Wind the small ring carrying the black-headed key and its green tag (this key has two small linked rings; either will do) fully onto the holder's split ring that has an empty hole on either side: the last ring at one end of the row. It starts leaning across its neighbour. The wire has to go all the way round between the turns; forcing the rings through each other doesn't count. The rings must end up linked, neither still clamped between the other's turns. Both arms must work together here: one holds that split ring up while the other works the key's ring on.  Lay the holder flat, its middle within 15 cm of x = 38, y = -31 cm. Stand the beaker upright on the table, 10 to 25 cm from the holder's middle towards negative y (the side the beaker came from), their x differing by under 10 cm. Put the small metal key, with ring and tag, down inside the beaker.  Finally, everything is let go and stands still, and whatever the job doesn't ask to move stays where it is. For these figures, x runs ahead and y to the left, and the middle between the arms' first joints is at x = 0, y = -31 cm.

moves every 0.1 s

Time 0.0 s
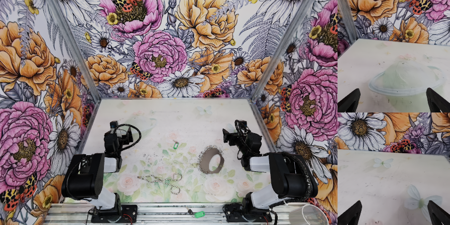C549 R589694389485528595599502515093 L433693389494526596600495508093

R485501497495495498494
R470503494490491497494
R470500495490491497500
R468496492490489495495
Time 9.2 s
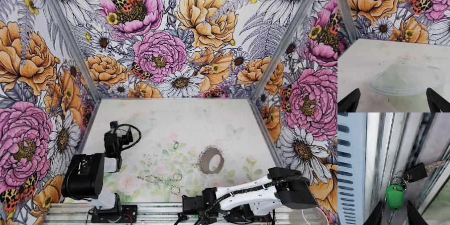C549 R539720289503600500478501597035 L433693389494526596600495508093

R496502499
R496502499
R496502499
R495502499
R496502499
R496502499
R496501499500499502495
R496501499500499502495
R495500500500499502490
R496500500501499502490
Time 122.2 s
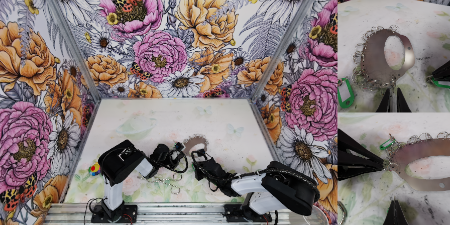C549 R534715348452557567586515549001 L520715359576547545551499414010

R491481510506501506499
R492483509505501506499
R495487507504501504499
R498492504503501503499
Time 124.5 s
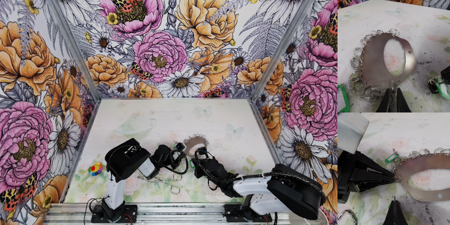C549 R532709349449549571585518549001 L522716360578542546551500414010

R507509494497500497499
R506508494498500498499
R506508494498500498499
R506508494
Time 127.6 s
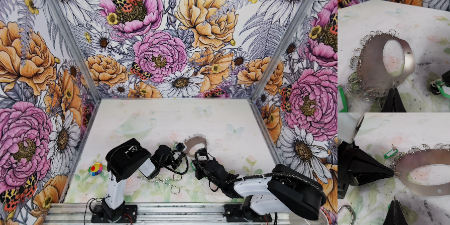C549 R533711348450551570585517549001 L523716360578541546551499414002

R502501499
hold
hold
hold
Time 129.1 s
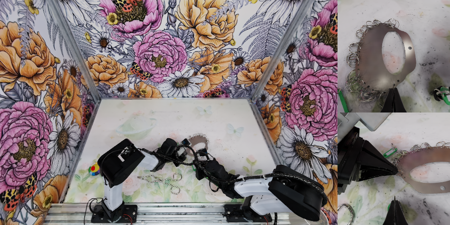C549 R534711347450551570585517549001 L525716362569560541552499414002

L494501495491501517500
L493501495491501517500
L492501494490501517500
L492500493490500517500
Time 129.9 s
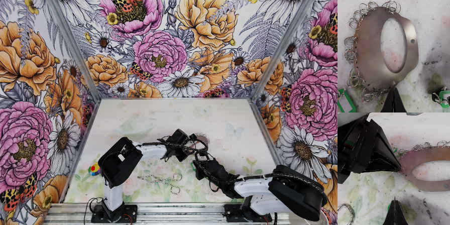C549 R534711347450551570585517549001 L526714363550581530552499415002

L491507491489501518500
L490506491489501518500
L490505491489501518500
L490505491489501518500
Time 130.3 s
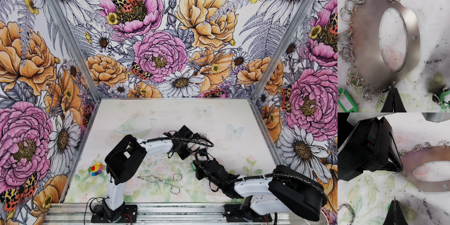C549 R534711347450551570585517549001 L527715363539589523552500415002

L490504491489501518500
L489504490489501518500
L488503490489501519500
L487503489489501519500
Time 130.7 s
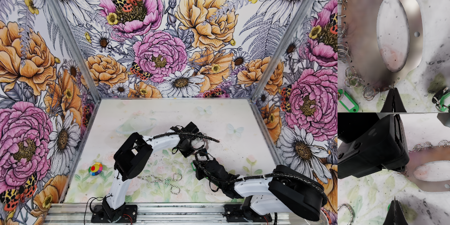C549 R534711347450551570585517549001 L528715364527595516552500414002

L487503489491501515500
L485503488493501511500
L485502488495500508500
L488501490496500506500
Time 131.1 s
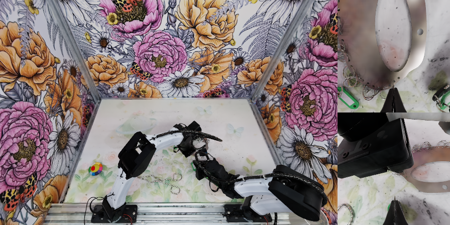C549 R534711347450551570585517549001 L527716363520597512552500414002

L490500491496501505500
L491500492497501505500
L491500492497501505500
L492500493497501504500
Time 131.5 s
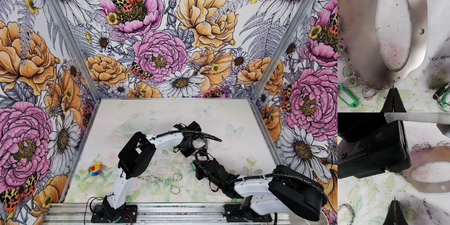C549 R534711347450551570585517549001 L526716363519597512552500414002

L492499493497501504500
L492499493497501504500
L492499493497501504500
L492499493497501504500
L492499493497501504500
L493500494497501504500
L495500495498500503500
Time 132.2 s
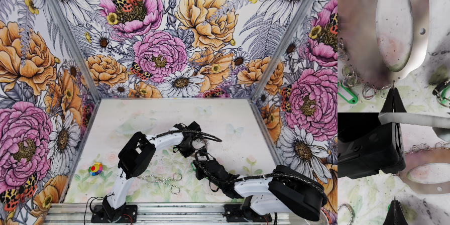C549 R534711347450551570585517549001 L525716362516598510551500414002

L497500497
L499500499
hold
hold
L500499500500500500514
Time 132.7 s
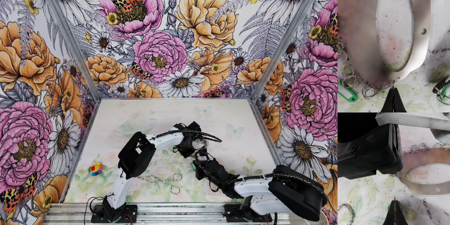C549 R534711347450551570585517549001 L524716361516598509551500414004

L500499500500500500508
hold
hold
hold
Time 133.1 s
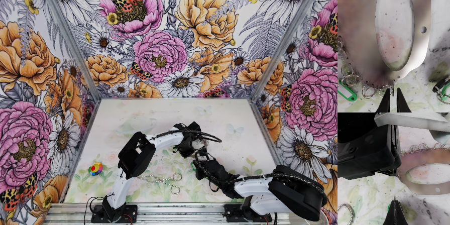C549 R534711347450551570585517549001 L524716361515598509551500414010

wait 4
L501500500502500497500
L500500500503500495500
L499500499505500492500
L498497498505500491500
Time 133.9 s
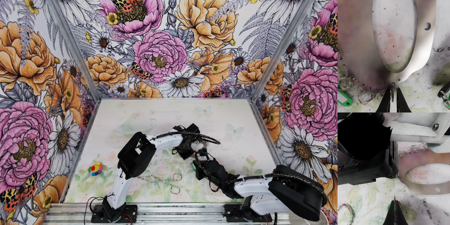C549 R534711347450551570585517549001 L523719360516598510551500414010

L501490500507500488500
L505487503509500486500
L505488503508500486500
L505490503507500486500
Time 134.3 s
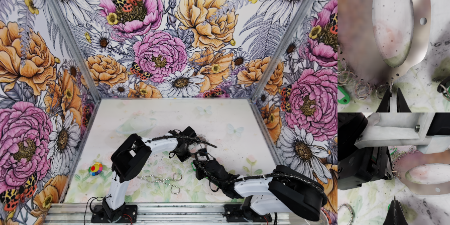C549 R534711347450551570585517549001 L522719359524596516551501414010

L505491504507500486500
L503491504507500486500
L503490504507500486500
L503491504507500486500
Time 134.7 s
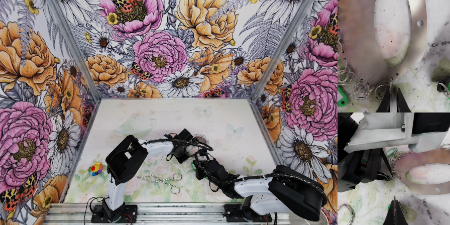C549 R534711347450551570585517549001 L522719359533592521551501414010

L503492504507500486500
L503493503507501486500
L503494503507501486500
L502495503507501487500
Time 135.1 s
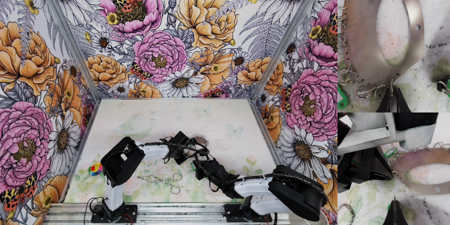C549 R534711347450551570585517549001 L522719359542587526551501414010

L502495502505500490500
L502495501503500492500
L501495500501500495500
L500494499501500495500
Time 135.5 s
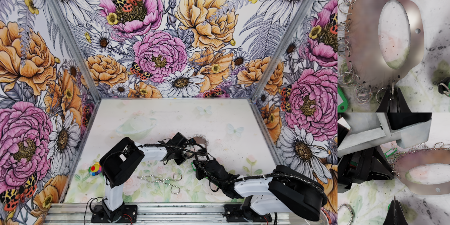C549 R534711347450551570585517549001 L523720360545584529551502414010

L500494499500500496500
L500494499500500496500
L500494499500500496500
L500494499500500496500
L500494499500500496500
L500494499500500496500
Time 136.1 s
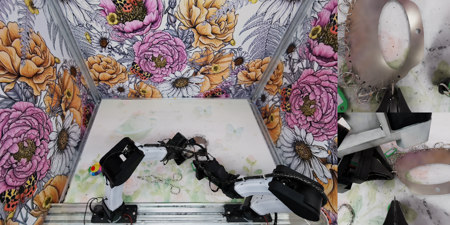C549 R534711347450551570585517549001 L523720360546584529551502414010

L500494499500500496500
L499494499500500496500
L500495500
L501496501
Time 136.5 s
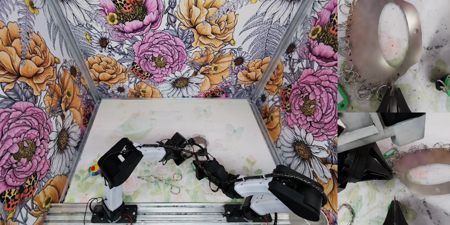C549 R534711347450551570585517549001 L522719359548583528551500414010

L501497501
L501498501
L500498501
L500498501
L500498501
L500498501
L500498501
L500498501
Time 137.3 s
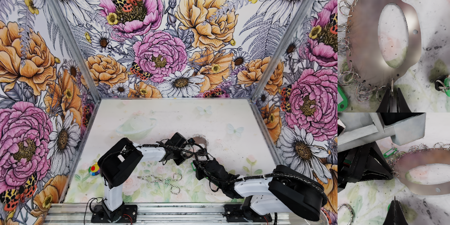C549 R534711347450551570585517549001 L522719359548583528551500414010

L500498501
hold
hold
hold
hold
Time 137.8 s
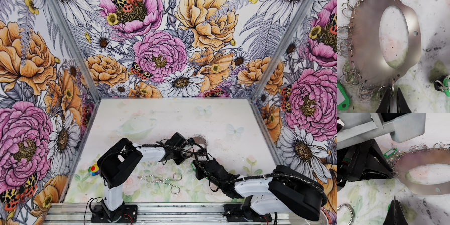C549 R534711347450551570585517549001 L522718360549582529551500414010

L500500500500500501490
L500500500500500501490
hold
hold
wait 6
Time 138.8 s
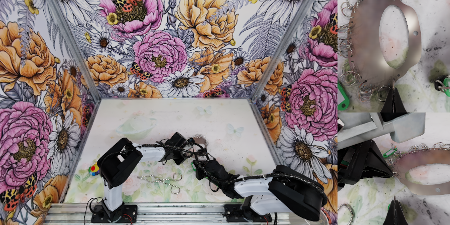C549 R534711347450551570585517549001 L522718360549583529551500414002

L501500501502500497499
L501499501504500494499
L501499501506500491499
L501499501507500488499
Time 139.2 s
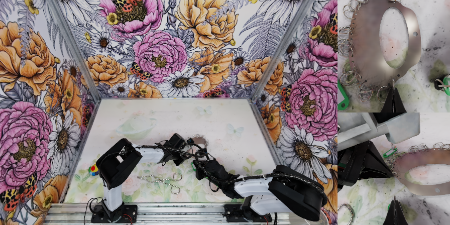C549 R534711347450551570585517549001 L522718359552580531551501414002

L502498502507500487499
L503498502507501486499
L504497502507501486499
L504497502508500486499
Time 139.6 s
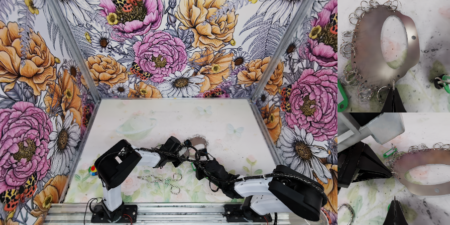C549 R534711347450551570585517549001 L522719359560572536551501414002

L504496502508500486499
L504496503508501486499
L505495504508501485499
L506496504508501485499
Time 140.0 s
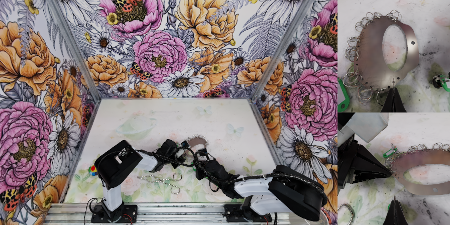C549 R534711347450551570585517549001 L522718359567562541552501415002

L506498503508501485499
L505498502508501485499
L505496502508501485499
L504495502508501484499
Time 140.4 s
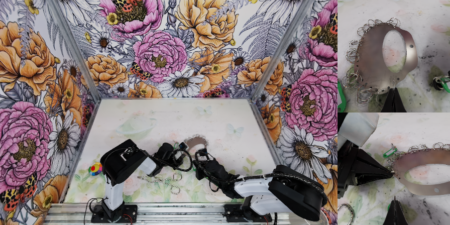C549 R534711347450551570585517549001 L522718360573552544552500415002

L504495502509501484499
L503495502509501484499
L502495501507501488499
L501495500505501492499
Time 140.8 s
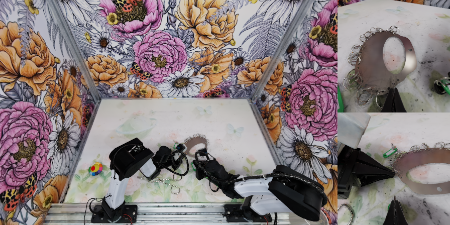C549 R534711347450551570585517549001 L523718360578541547552500415002

L500496499503501495499
L500498498502501496499
L499501497501502497499
L498502497
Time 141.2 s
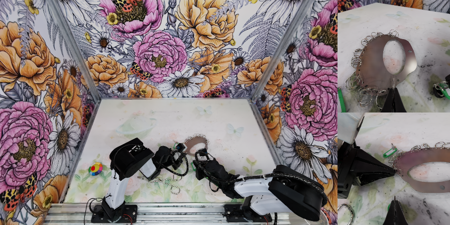C549 R534711347450551570585517549001 L524717361579538548552500415002

L498503497
L498504497
L498504497
L498504497
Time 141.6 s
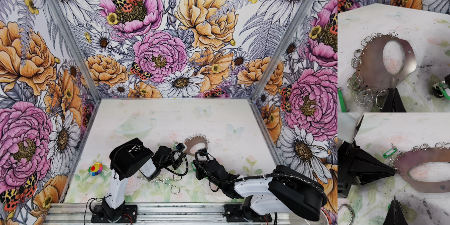C549 R534711347450551570585517549001 L524716361579538548552500414002

L498504497
L498504497
L498503497
L499501498
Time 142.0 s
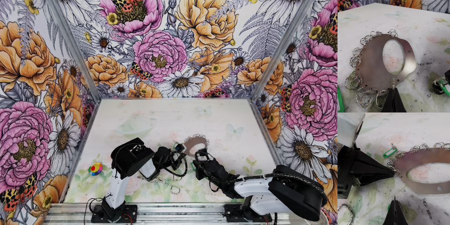C549 R534711347450551570585517549001 L523718360580538547551499414002

hold
hold
hold
hold
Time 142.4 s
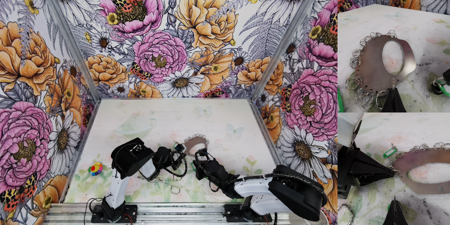C549 R534711347450551570585517549001 L524717360580537547551499414002

hold
hold
hold
hold
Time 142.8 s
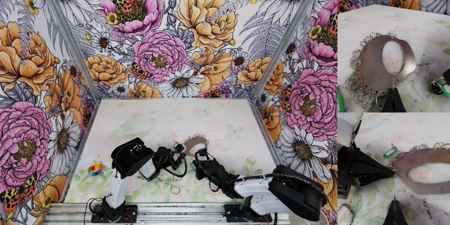C549 R534711347450551570585517549001 L523717360580537547551499414002

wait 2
R499500502498500502499
R498500504496500504499
R496500505495499506499
R495500507494499507499
R493499507493498507499
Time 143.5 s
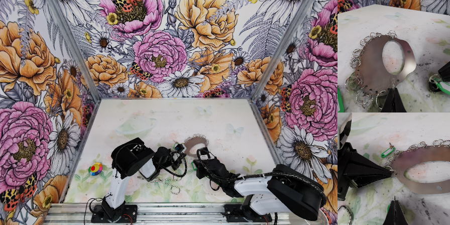C549 R535712349449552568585522547001 L523717360580537547551499414002

R491498508494497508499
R489495509494497509499
R488497508494497509499
R488495508494497510499
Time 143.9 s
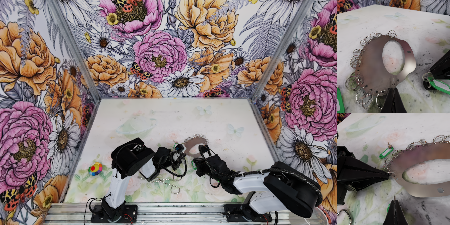C549 R534713351446554565584530545001 L523717360580537547551499414002

R488494509494497510499
R488493510494497510499
R488493510495497510499
R488494509495496510499
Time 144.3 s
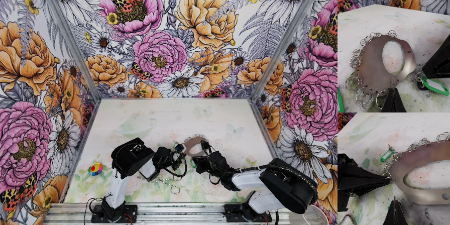C549 R533713353442553562582539543001 L523717360580537547551499414002

R489494509494496509499
R489493509494496509499
R488493509495497510499
R490497508494497509499
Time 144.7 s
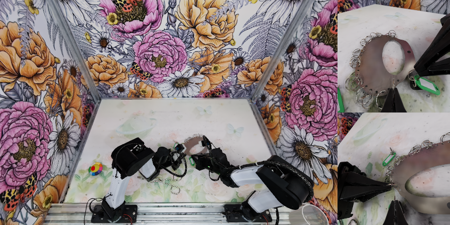C549 R532712356438552558578547541001 L523717360580537547551499414002

R491498508493497509499
R491494507496497507499
R490492505498497506499
R491494503500497504499
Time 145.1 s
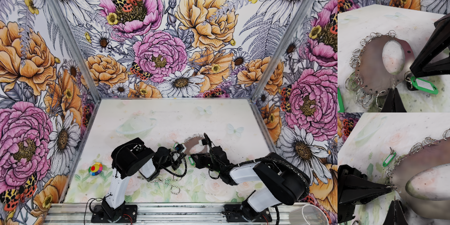C549 R532712357435552556576552539001 L523717360580537547551499414002

R493495503500498503499
R494495504500498503499
R494496503500498502499
R494496503500498502499
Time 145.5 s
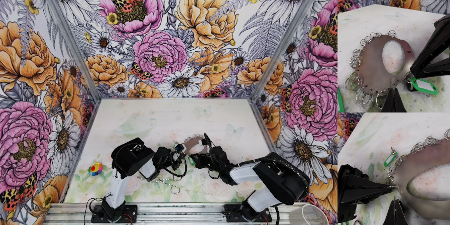C549 R531712356435552555575553539001 L523717360580537547551499414002

R495496504
R495496504
R494496504
R495496504
R495496504
R495496504
R495496504
R495496504
R496497503
R497499502
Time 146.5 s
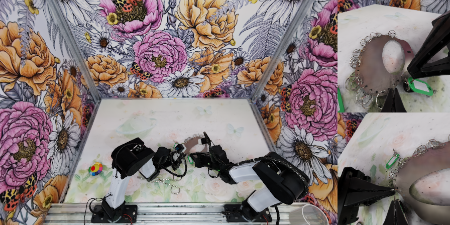C549 R530711357433551555574554540001 L523717360580537547551499414002

hold
hold
hold
hold
R500500501501498500499
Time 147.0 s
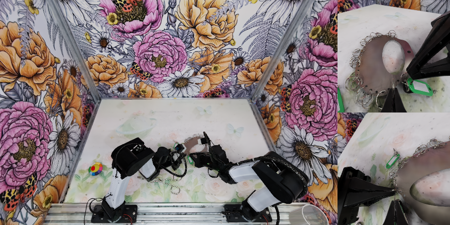C549 R530711357433551554574554540001 L523717360580537547551499414002

R500500501502496500499
R500500501502495500499
R499500501503493500499
R498499501504493500499
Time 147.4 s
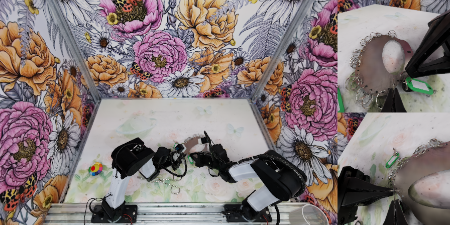C549 R530712358431550552572555542001 L523717360580537547551499414002

R498499500504492499499
R497499500504492499499
R497499500504492499499
R498500499504492499499
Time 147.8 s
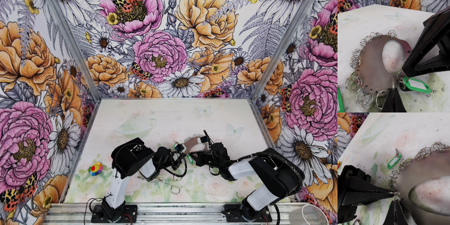C549 R530712359428549549569554547001 L523717360580537547551499414002

R499501498504492499499
R499500499504491499499
R498500499504491499499
R498500499504491499499
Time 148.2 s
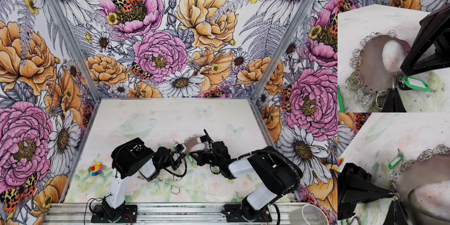C549 R530712359425548546566553553001 L523717360580537547551499414002

R498501498503491499499
R498502497502493499499
R499502497502495499499
R499503495501497499499
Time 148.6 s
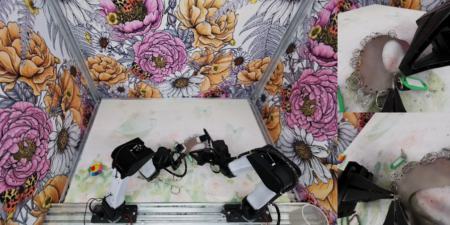C549 R530712360423547543563552557001 L523717360580537547551499414002

R500503496
R500502497
R500503496
R500503496
R500503496
R500503496
R500503496
R500503496
R500503496
